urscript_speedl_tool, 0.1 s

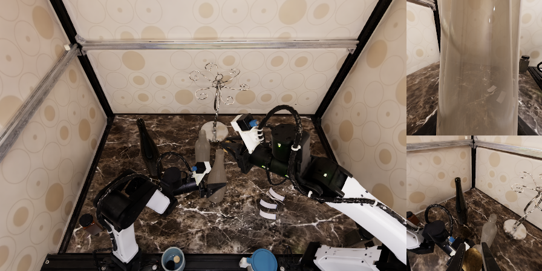R 69 492 374, -73 31 61, 64 0 76, 20. L 61 740 405, 96 1 26, 26 1 -96, 65. Camera 899, 0 77 63, 100 0 0

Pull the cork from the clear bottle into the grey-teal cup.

speedl(in_tool([-0.086, -0.106, 0.033, 0.51, -0.46, -0.23]), a=5) # right
rq_move(255) # right
speedl(in_tool([0.086, 0.001, 0.000, 0.00, 0.00, 0.00]), a=5) # left
rq_move(186) # left
